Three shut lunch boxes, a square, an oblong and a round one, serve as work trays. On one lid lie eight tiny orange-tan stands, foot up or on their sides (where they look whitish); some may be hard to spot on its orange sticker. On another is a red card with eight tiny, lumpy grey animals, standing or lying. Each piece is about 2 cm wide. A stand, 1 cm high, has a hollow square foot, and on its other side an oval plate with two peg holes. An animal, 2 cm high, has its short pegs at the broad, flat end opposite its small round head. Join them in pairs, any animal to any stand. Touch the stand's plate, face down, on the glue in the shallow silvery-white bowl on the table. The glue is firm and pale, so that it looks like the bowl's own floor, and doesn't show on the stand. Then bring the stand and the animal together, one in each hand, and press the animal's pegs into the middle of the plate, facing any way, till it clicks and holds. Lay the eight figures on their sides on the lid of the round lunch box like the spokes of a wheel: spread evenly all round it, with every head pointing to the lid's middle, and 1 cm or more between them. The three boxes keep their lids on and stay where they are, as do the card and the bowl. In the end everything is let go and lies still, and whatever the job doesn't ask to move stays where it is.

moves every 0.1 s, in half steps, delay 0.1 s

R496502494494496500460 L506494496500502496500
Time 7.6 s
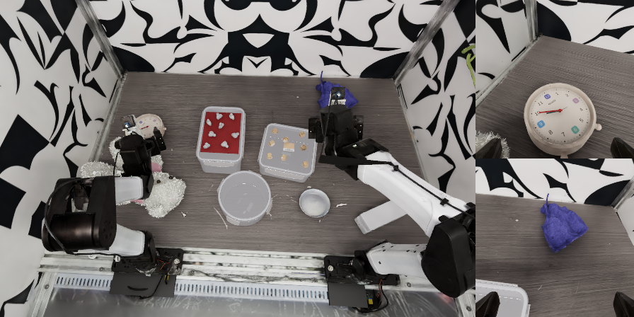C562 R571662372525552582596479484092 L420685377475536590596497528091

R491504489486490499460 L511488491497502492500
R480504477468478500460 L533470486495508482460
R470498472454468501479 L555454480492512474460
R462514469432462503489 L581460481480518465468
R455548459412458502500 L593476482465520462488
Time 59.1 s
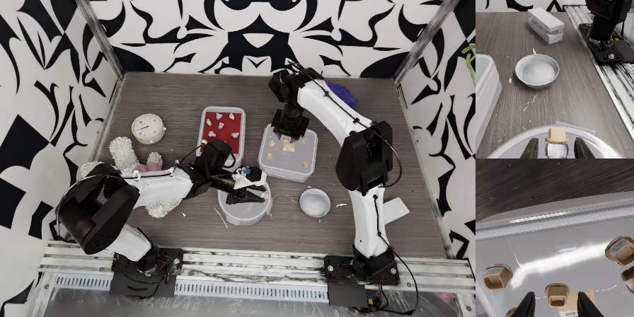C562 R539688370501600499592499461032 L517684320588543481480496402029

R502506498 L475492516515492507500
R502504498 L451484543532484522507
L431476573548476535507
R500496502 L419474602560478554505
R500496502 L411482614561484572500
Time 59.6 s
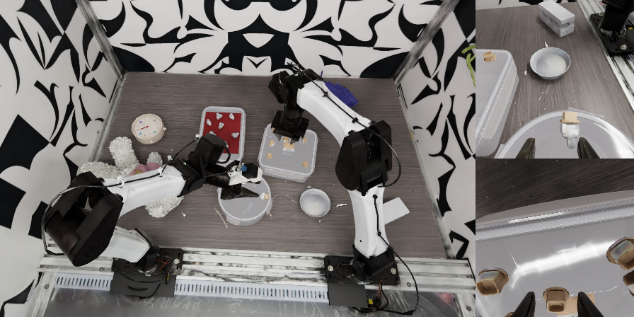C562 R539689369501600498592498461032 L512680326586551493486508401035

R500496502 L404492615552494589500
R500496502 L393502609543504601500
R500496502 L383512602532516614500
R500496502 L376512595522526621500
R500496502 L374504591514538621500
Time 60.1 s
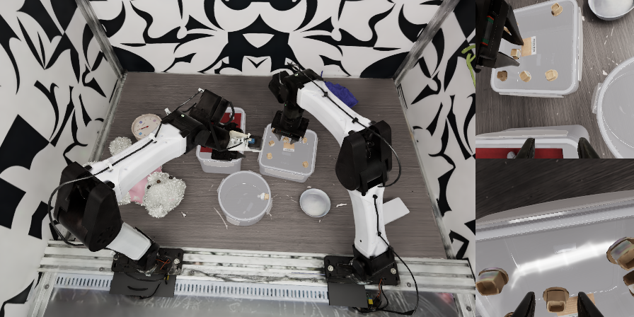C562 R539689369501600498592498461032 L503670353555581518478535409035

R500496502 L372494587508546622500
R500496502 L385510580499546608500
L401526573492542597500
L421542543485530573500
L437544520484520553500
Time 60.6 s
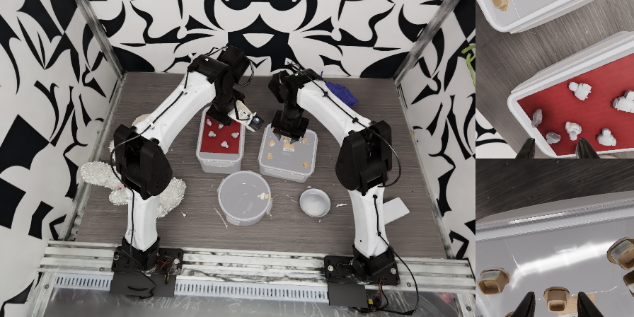C562 R539689370501600499592499461032 L494668378509597522442523422035

L445528492484512535500
L455510485490506525500
L461500487493504518500
L467498490495502514500
L469500492497500512500
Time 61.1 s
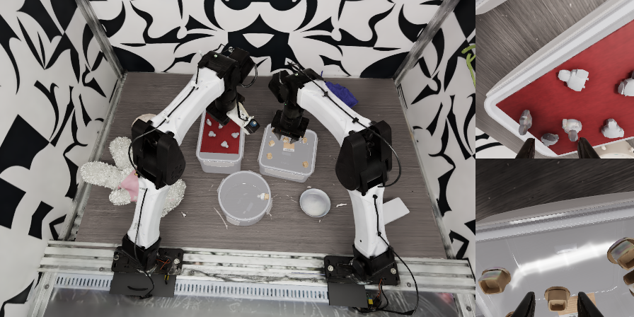C562 R539689370501600499592499461032 L490673380497599517434510425035

L472500494497500512500
L476500494497500510500
L482500493497500508500
L490500497
hold
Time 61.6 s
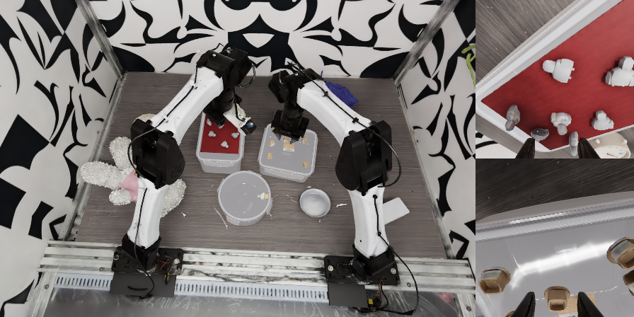C562 R539689370501600499592499461032 L487673379492599515434506425035

hold
hold
hold
hold
hold
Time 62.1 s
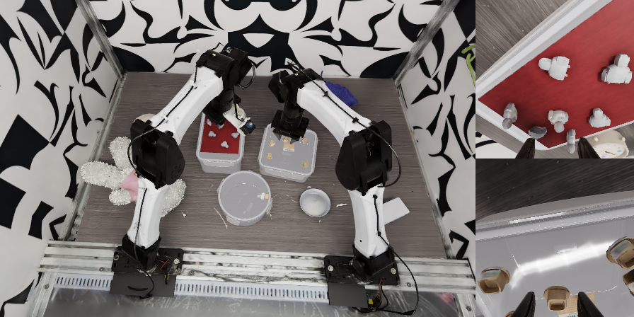C562 R539689370501600498592498461032 L486672379491598515434505425035

hold
hold
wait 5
R500500500498500500468 L500502500
R500500500498500500468 L498506502500504500500
R498500500498500500488 L496514502496506502500
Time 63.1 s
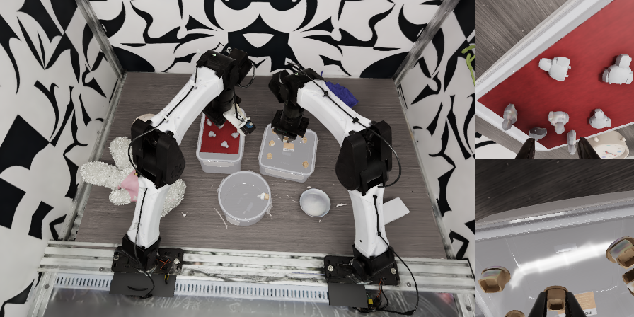C562 R539688370501600499592499461013 L486673379491598515434505425035

R500506498498500500488 L494522502494508504500
R500490494504502504488 L494532500492506507500
R502472494511504507490 L496536500490506507500
R513456461517510511490 L496534500492504505500
R524436434525514514490 L496530498492502505500
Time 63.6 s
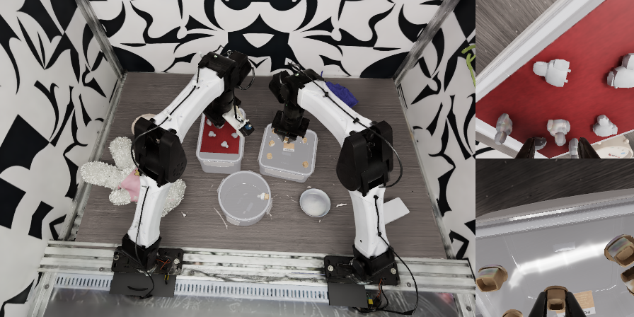C562 R539688368501600499592499461013 L486677379489599512432501427035

R539438397531520518490 L496520498494502502500
R542448387538524522490 L498516496
R546476377542524525490 L498512496
R544494379544524529490 L500510496
R539538389532520524490 L500508496
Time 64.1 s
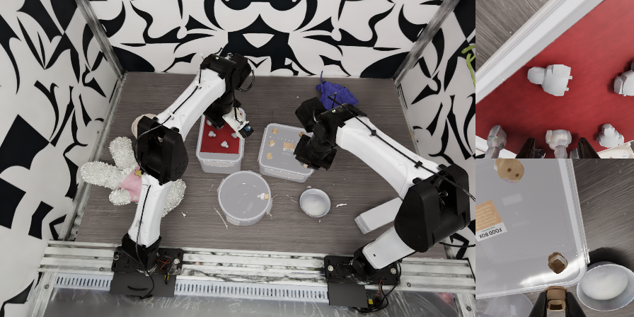C562 R553683337494599514587512452013 L485679380488599510431499427035

R533572400519516517490 L500508496
R516596437494512502490 L500508496
R506604464475508492490 L500508496
R494574498477506492490 L500506496
R490554505485504493490 L500504498
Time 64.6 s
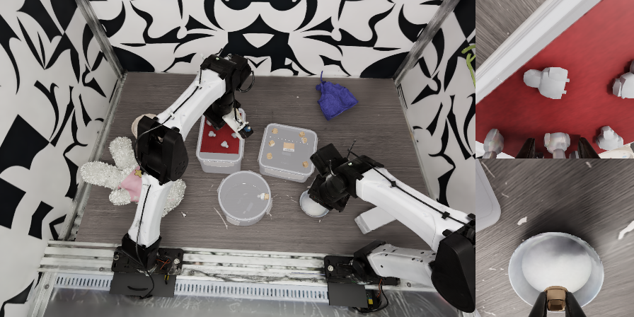C562 R560698320496600508584507446013 L485680379487599509431498428035

R490530507494504498490
R490520507496504498490
R492516507496504498490
R493514509496504498490
R493506511
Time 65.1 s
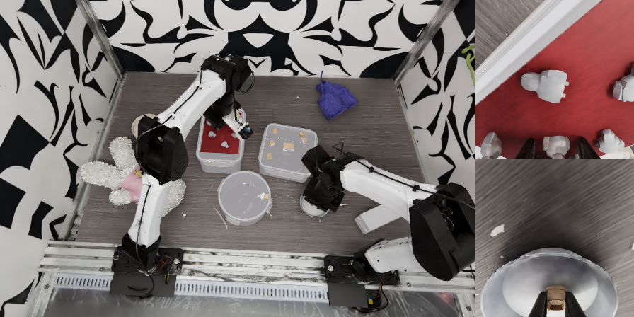C562 R560705319501600498584498445013 L485680379487599509431498428035

R493506509
R493506509
R493506509
R493506509
R493506509
R493506509
R494506506
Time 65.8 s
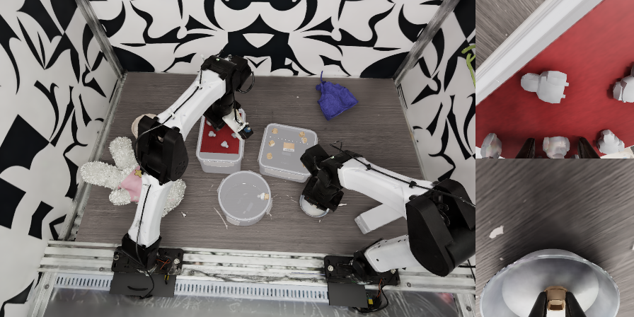C562 R560706320502600497584497445013 L485680379487599509431498428035

R494506506
R494506506
R483484513515496515490 L500498500500498500465
R471464520528488526490 L500498500500500500465
R450422533554468553490 L500498500500500500481
R436386538573450569490 L500498500500500500481
R427378545581432571490 L513480507509492489481
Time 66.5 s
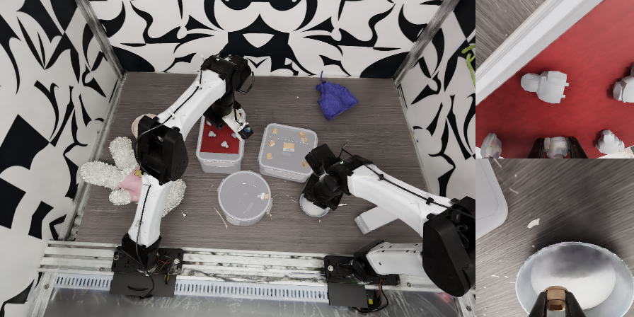C562 R555697323482597517586524456013 L485680379488599509431498428020

R419386548584420562490 L523460512516486477490
R413398548584410550490 L539436507527470452490
R411400546587406542490 L550412503535458427490
R411388548595404538490 L553404490536448409490
R411378548603402535490 L560404492537442395490
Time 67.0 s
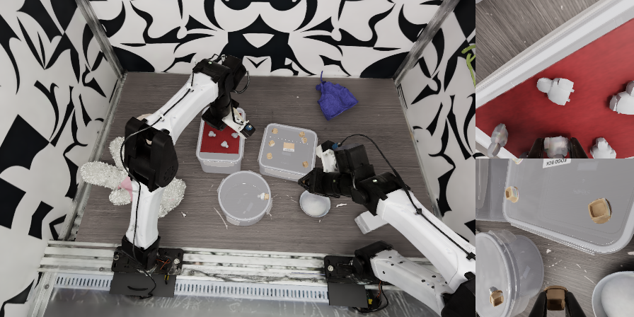C562 R543679331440571538579559516013 L487675375508598516446518418020

R413376544608402531490 L563418488531446388490
R415370542612404531490 L567424489524452384490
R415356542622404532490 L570416491522464382490
R419352542629406533490 L570402491520472382490
R428368535618418532490 L567394485516484385490
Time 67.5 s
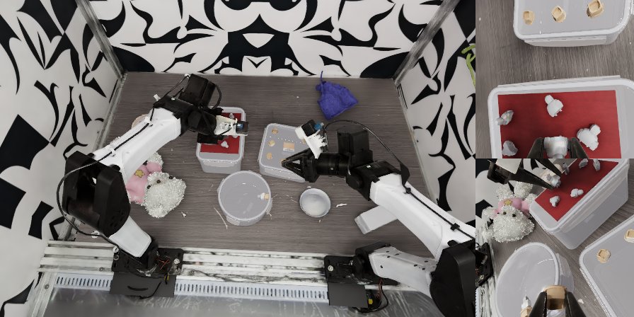C562 R528664341412540527543541580013 L492671365554578532494542409020

R438386530606428529490 L565388478514492387490
R447416516578446523490 L558388472511506393490
R450438507553460518490 L554388464509514399490
R468458494535474512490 L549386461506526407490
R479468489523482508490 L545388451506534413490
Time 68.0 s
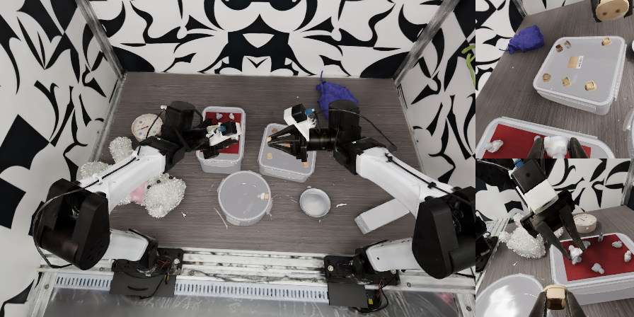C562 R519653347403523512515510598013 L499666358584543533519534408020

R491470491517488507490 L538392445505544423490
R493472492515490507490 L534406442504550434490
R493476492513492507490 L531430450503548450490
R495478492511492507490 L527446454503544462490
R496480494508494505490 L528454466508536473490
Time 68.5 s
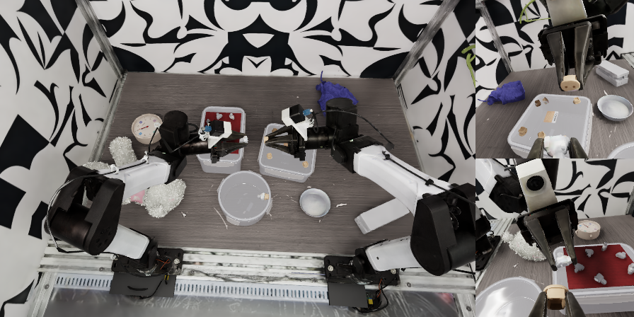C562 R518652347403520509511505599013 L505657350599508511509520402020

R496486494506496504490 L532460474511528481490
R498490496 L525462482513518487490
R500494498 L519458487515510491490
R502496500 L512462493515506491490
L510466495514504493490
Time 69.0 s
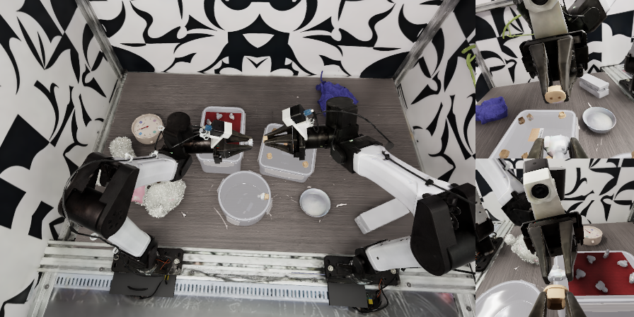C562 R517650346402518507508502600013 L508656347600501498498518402020

L510466495514502493490
L510468497514502493490
L506472498512502493490
L504480500508500495490
L500488500
